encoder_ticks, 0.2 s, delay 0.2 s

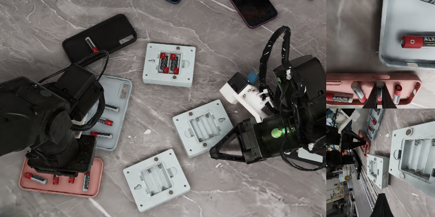R joints 29 85 31 -7 -53 23, 176 -59 72, -14 83 -53, 25 -49 -83, 0. L joints -30 86 40 -50 3 -24, 160 203 16, -12 2 -99, -11 -99 -1, 9. Camera 11 13 723, 35 3 -94, 1 -100 -3
2376,3011,2397,1963,1447,2315,0,1703,3025,2506,1476,2080,1772,9

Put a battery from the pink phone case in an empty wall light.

2376,3011,2397,1963,1447,2315,0,1692,2915,2492,1470,2069,1745,2
